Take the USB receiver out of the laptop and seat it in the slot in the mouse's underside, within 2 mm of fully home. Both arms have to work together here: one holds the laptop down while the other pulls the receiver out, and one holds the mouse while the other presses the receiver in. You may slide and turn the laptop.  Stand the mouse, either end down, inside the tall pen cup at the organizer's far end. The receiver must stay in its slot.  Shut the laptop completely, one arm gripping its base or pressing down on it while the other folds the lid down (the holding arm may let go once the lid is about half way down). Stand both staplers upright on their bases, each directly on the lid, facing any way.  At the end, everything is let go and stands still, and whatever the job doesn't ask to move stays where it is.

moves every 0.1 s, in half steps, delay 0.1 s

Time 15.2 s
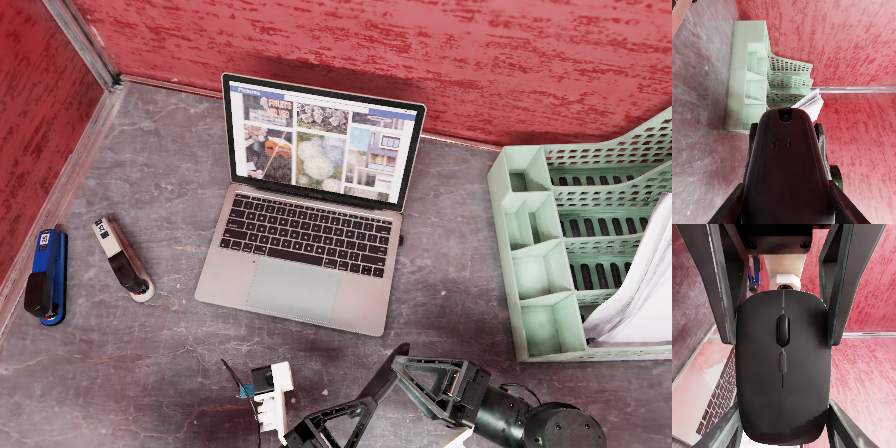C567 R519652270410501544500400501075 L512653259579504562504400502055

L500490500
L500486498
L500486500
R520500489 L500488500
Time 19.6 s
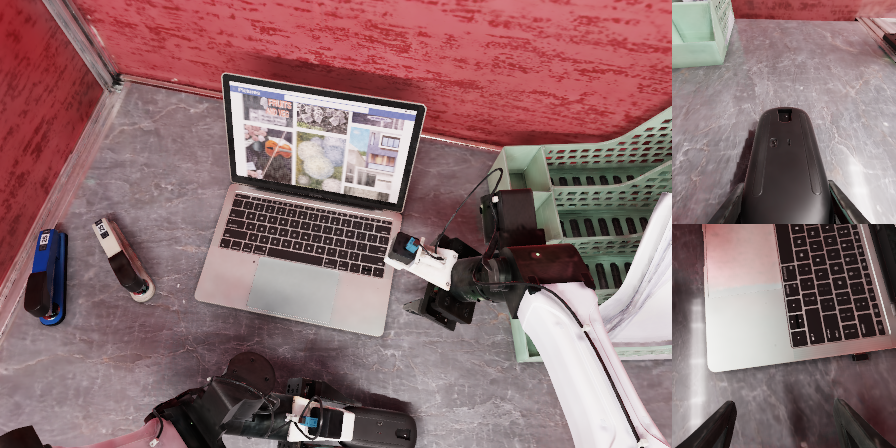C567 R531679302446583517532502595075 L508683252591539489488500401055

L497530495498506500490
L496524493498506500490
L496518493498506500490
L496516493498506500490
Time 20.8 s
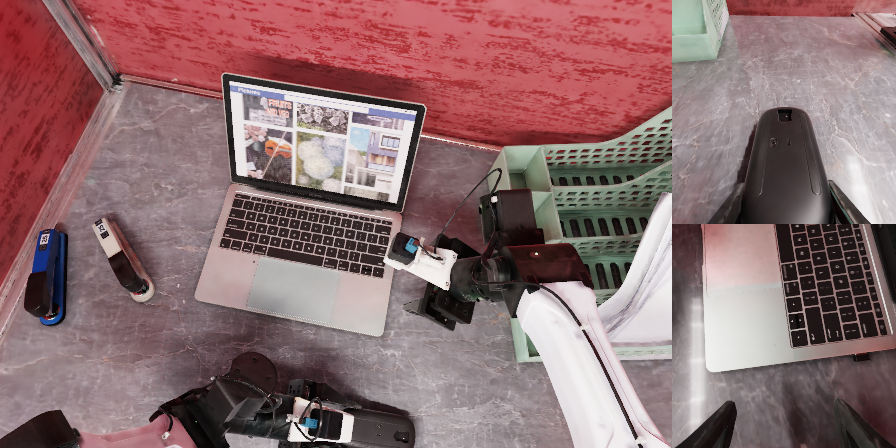C567 R531679302446583516532502595075 L508685252591539487486500401055

hold
R500498500500500500492 L500502498498500500536
R500500500500500500492 L500502498498500500536
R500500500500500500484 L490488500500500500523
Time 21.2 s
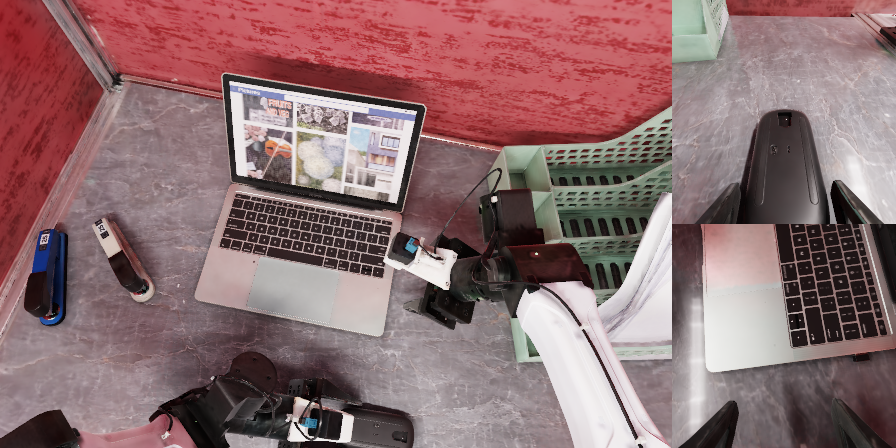C567 R531679303446583517532501595068 L508685252591539486485500401090

R500500500500500500484 L480474503
R500500498500510500484 L463450507
R497502497500520500484 L451428510500498500500
R497502495500518500484 L462442503
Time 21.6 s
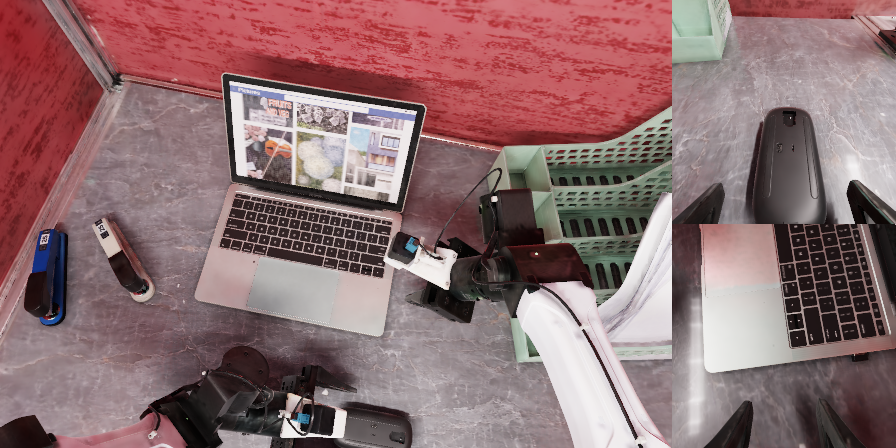C567 R531683301447584516535504594040 L504677255592537489488502401090

R493484497502524501484 L458460512496492501500
R492462510511528502484 L450480522490484502500
R492456508513534501484 L437476539490476500500
R495458512511528502484 L454470533493480497500
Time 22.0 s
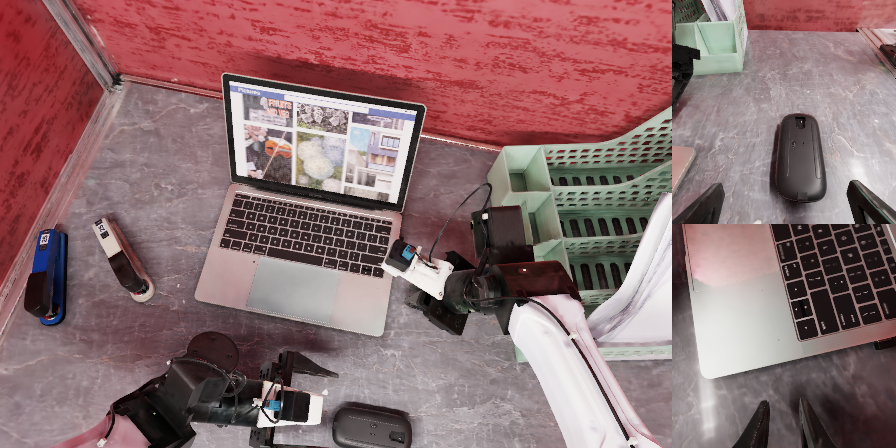C567 R530684299450584520545505589016 L496673261593537497497501400090

R495464514511530502487 L459468536495482495500
R497470513511534502491 L456474541491482496500
R497474505508538500494 L445474554491476496500
R496468509509530502500 L456478541491482496500
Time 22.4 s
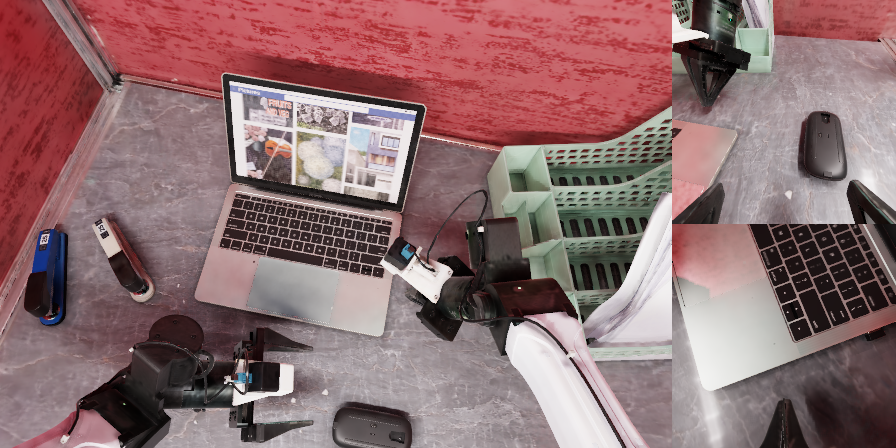C567 R530685298454585526556505583000 L490669268594535506507499400090

R493462516513530501500 L462478540493484496500
R497462515513534501500 L462480546492482494500
R497466507511538502500 L454476564494478493500
R496466509511530502500 L467476553496482493500
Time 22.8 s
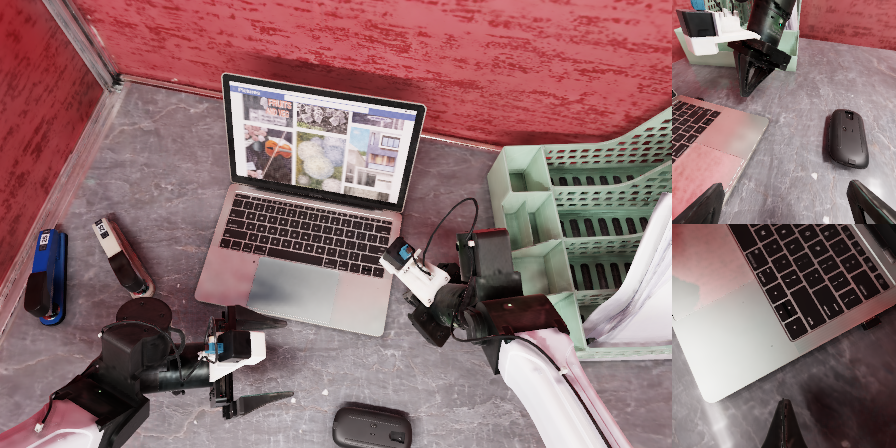C567 R529684298459585532566504575000 L482668276593533515517496402090

R497464513513532501500 L473474558496484493500
R499466515513534501500 L471480562496482493500
R500468508511538502500 L463482577496478493500
R498466511511532504500 L470486563497482495500
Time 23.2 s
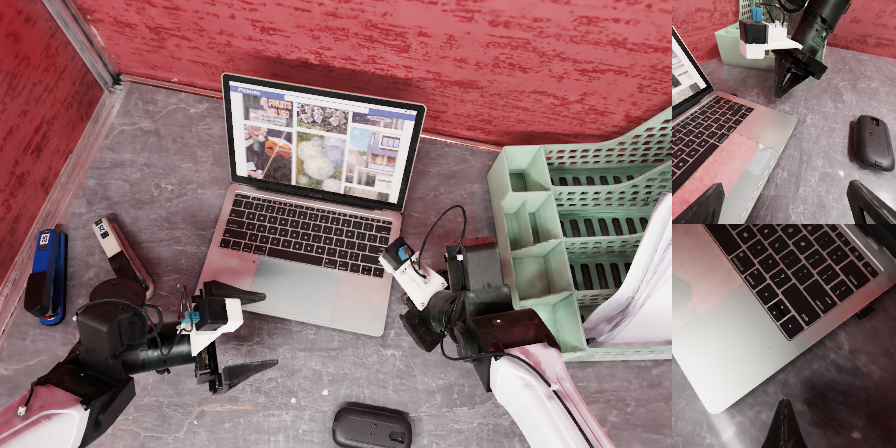C567 R528685297465586537576503565000 L476666286592531524528494404090

R498464511513532503500 L473486562496482493500
R501464512513534503500 L473484568498482492500
R500464508513538501500 L464486582498478492500
R498464511513532503500 L473486568500482492500
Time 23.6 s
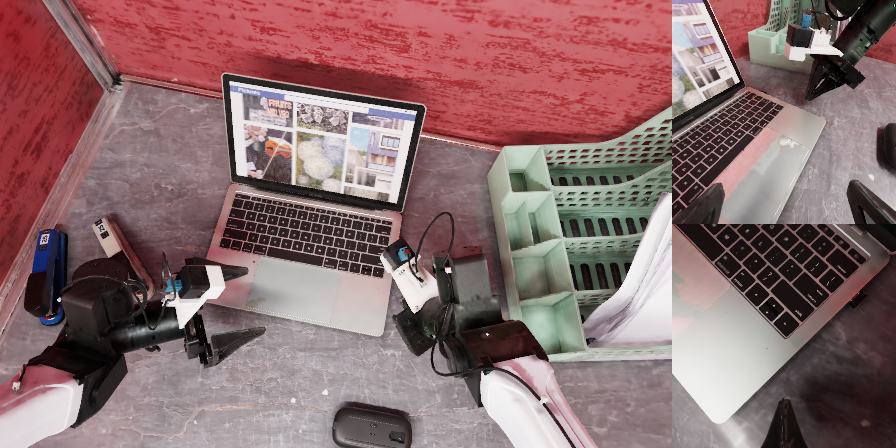C567 R527685297472586542585502553000 L470666298589530534538491408090

R498464511515532503500 L475486570500482492500
R500464510513536503500 L476488573500480492500
R502464508513538501500 L470488589498474492500
R500462510513532503500 L474486574501478494500
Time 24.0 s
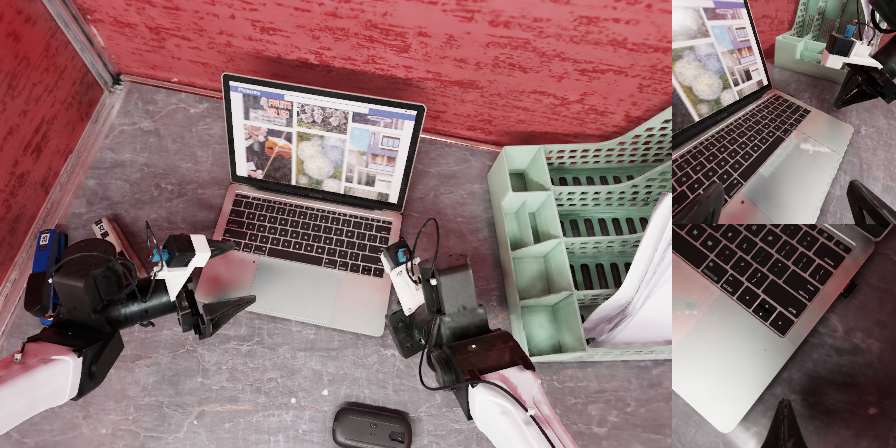C567 R526685296478587545591502541000 L466666308587527541545488412090

R502464510515532503500 L475488578501476494500
R504464509515536503500 L475490584499474494500
R502466508513540503500 L470494598499470494500
R500464508513532503500 L474494580499474494500
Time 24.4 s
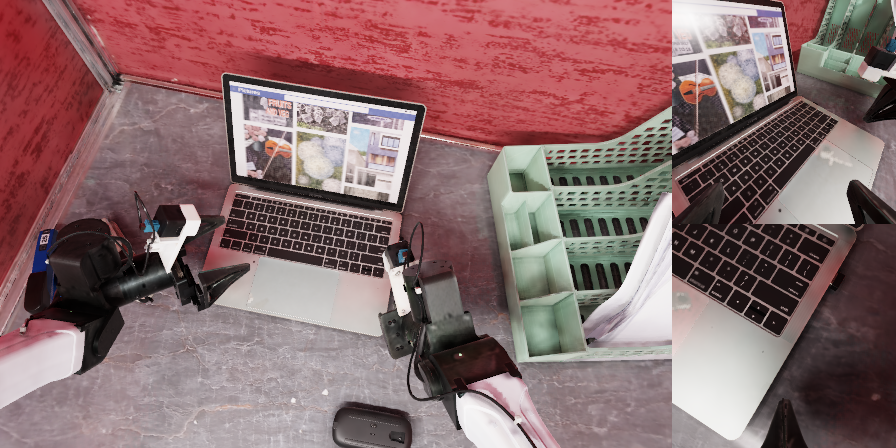C567 R526685295485587547595500530000 L463666318584526548552486416090

R502464510515534503500 L476494580499472494500
R506464509515536503500 L479494587499470494500
R506466507515540501500 L477494602499466494500
R504466507513534501500 L478494583501470494500
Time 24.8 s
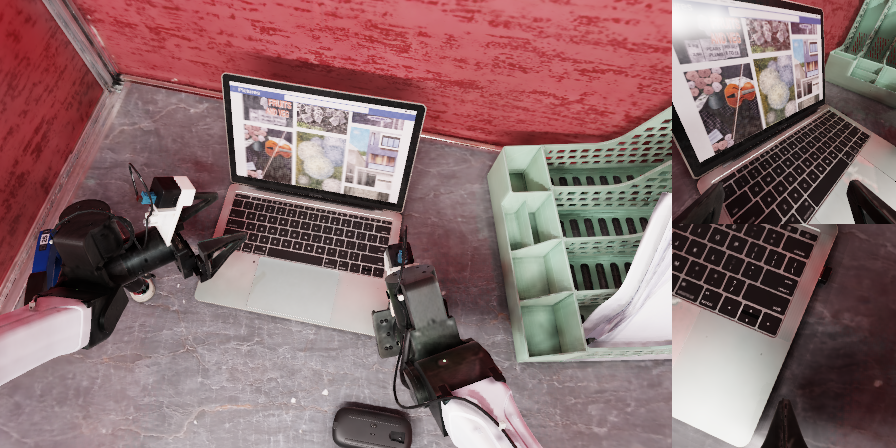C567 R524685295493586550599499515000 L460667331578525557562483423090

R505468505513534501500 L480496583499470494500
R507470504513534501500 L484496588498468492500
R507472504513538501500 L485494604498464492500
R506472507511530502500 L489496583498468492500
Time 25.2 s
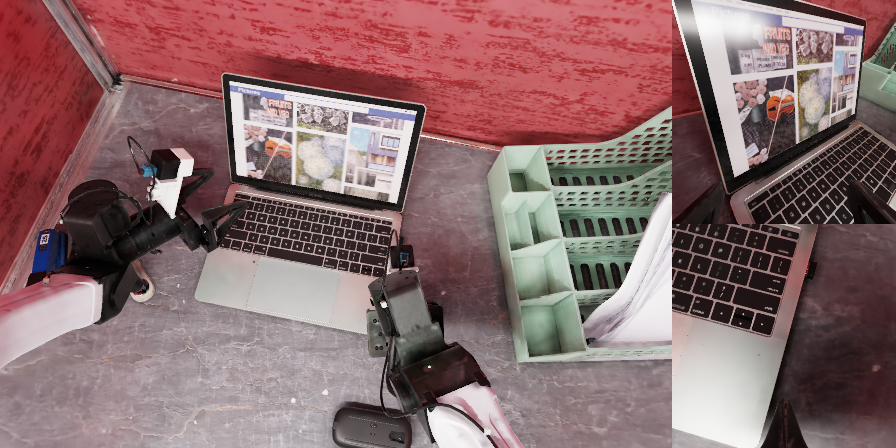C567 R524685294499586552600499504000 L459668342572524565569481431090

R508492508511522502500 L506500570499476494500
R509508512511516502500 L522504559499482496500
R507520511511512502500 L534504558500486498500
R506522509508510500500 L528504539498490499500
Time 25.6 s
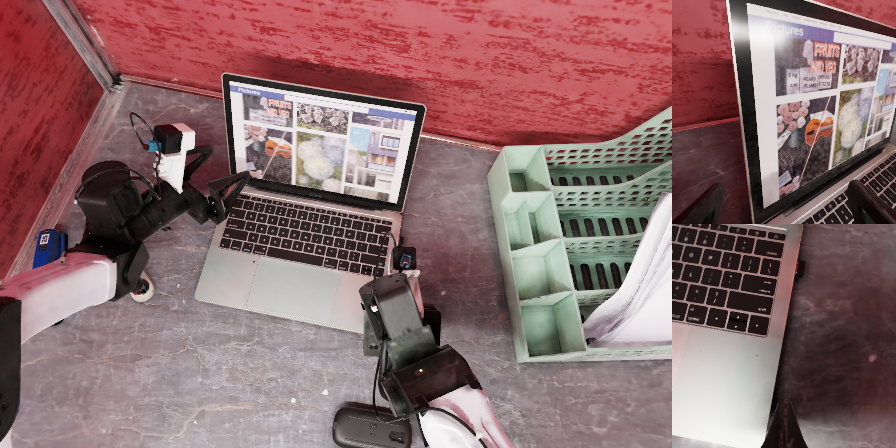C567 R524685294502585553600500498000 L460668351567522571574480436090

R507524504506508499500 L522506532498490499500
R506516507506506499500 L517510529496492499500
R506510507508506500500 L519510528496492499500
R505508505508506500500 L522512524496494499500
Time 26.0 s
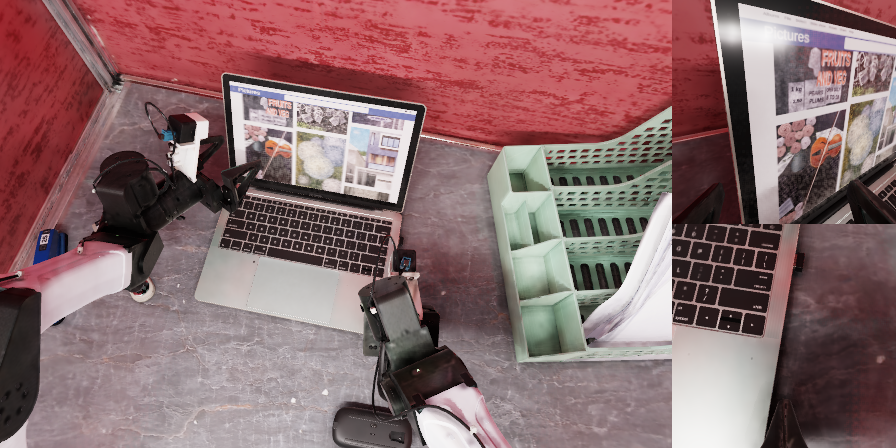C567 R524688294502585553600499497000 L463668355566522572575480437090

R505510505506506499500 L521510520496494499500
R505510505506506499500 L519508520498494499500
R505508505506506499500 L517508521498494499500
R505506505508506498500 L517508521498494499500
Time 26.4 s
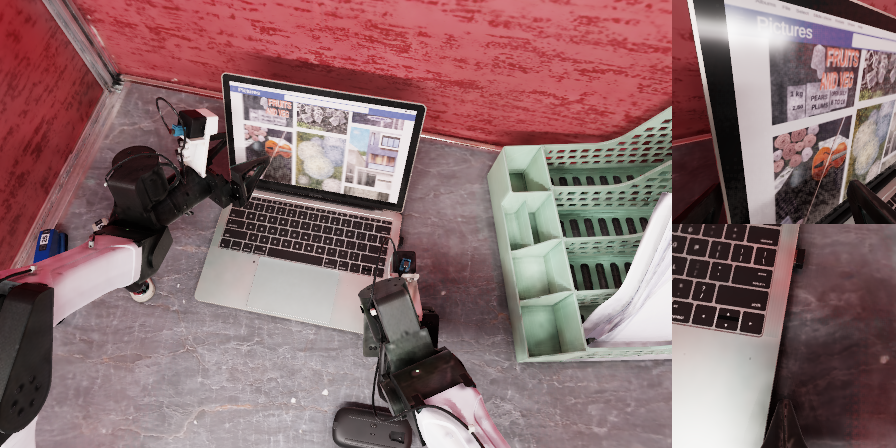C567 R524689294502585553600499497000 L466669357566522572575480437090

R505506505508506500500 L514506517498494499500
R505506505506506499500 L509506512498494499500
R505504505506506499500 L506504509498494499500
R505502505506506499500 L504504509498494499500
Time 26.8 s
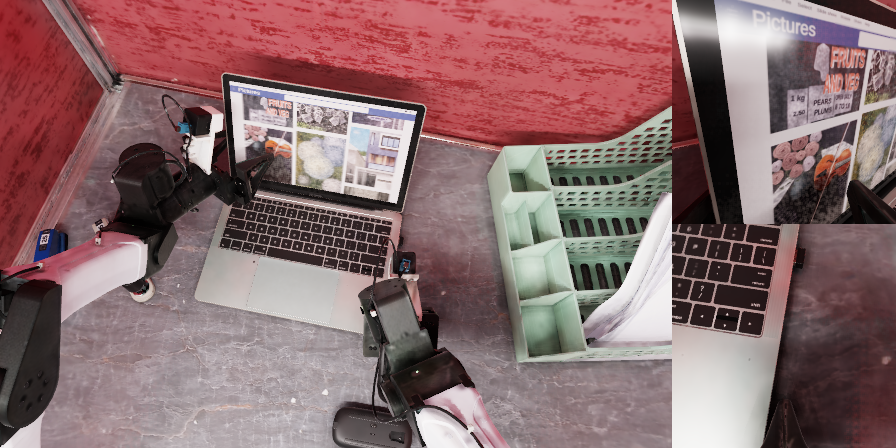C567 R524690294502585553600499497000 L467670358566522572575480437090

R505502505506506499500 L504504509498494499500
R505502505506506499500 L506504509498494499500
R505502503506506499500 L505504505
R502504501 L503502503
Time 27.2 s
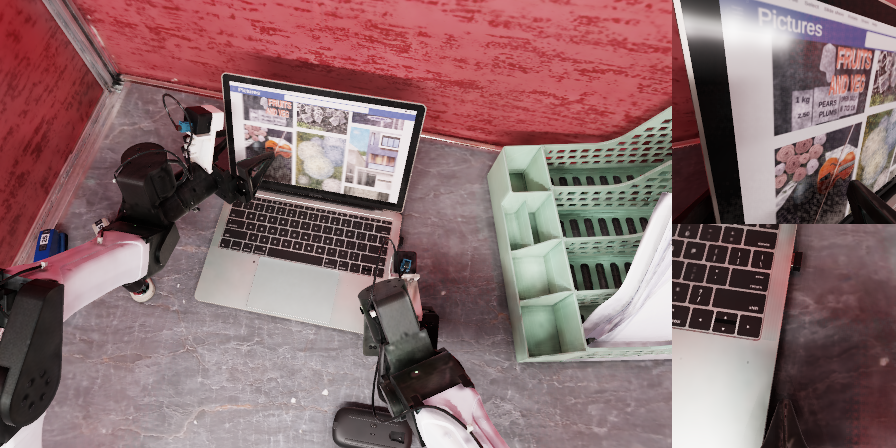C567 R525690295504583555600499495000 L468670359565522573576479439090

hold
hold
hold
hold
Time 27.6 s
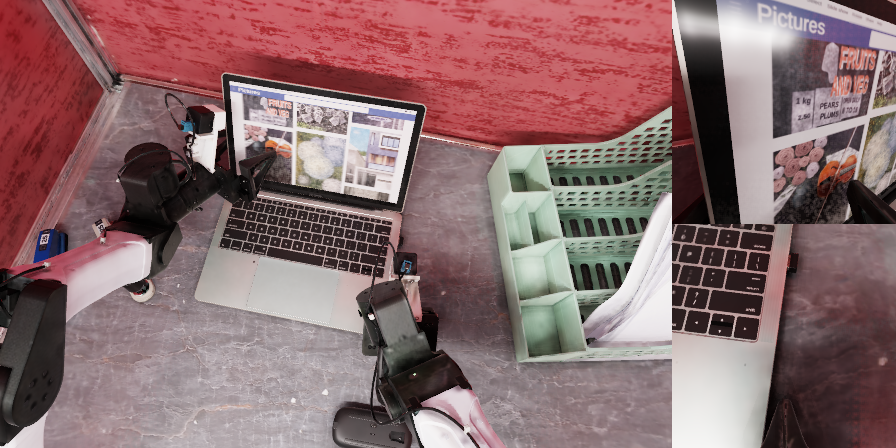C567 R525690295505583556600499494000 L468670360564523574577479440090

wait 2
R494504499499498502500 L508498492
R486506503 L517496486
R479506505501496504500 L525496482500506500500
R471502507502494508500 L531496476500510500500
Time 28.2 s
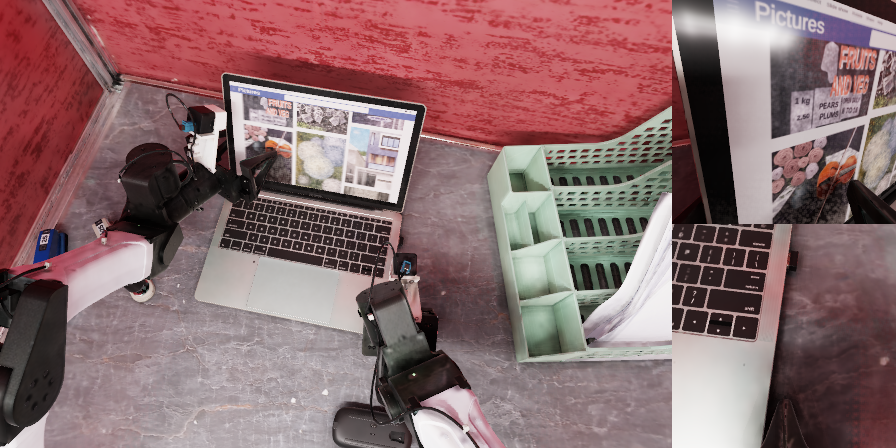C567 R524690295505583556600499494000 L469670359564523573577479440090

R467500508502492510500 L531494474500512498500
R465500508503490512500 L532494472500514498500
R463498507503490512500 L542494468500518498500
R455496509503488514500 L549494462500520498500
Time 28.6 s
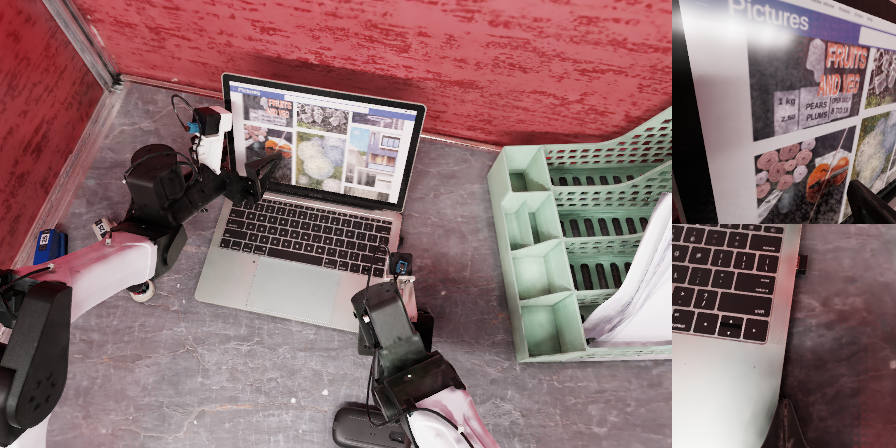C567 R523690296504582557600499494000 L470670359564523573576479439090

R449492510506486515500 L556494458499524496500
R441490512507486519500 L563494452499526496500
R435490505507490519500 L577494453499534496500
R432488498507494519500 L588496455497544497500
R426488493508498519500 L602496453497552495500
R425486485507498519500 L612498451497558495500
R424486483507500519500 L618500441495562495500
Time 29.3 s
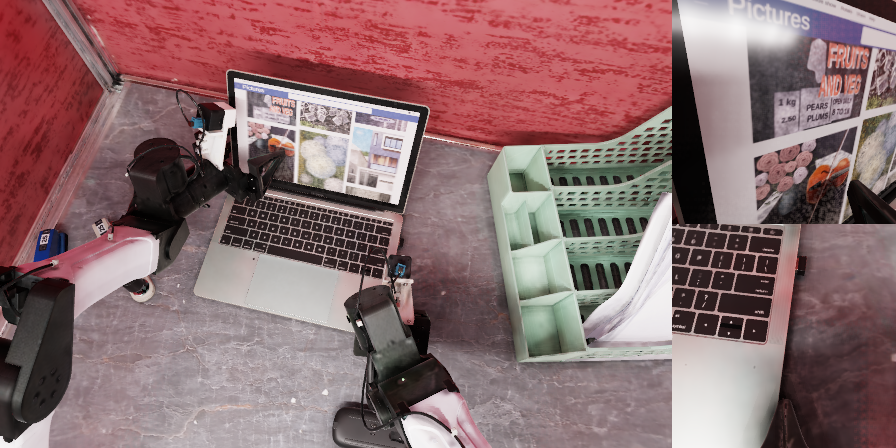C567 R521690294508580559599500488000 L473670361569523569573478435090

R423486479505500521500 L622500434495566495500
R421486478505500521500 L625502427494568493500
R420484476503500522500 L628502423494568493500
R418484474501500522500 L629502418492568494500
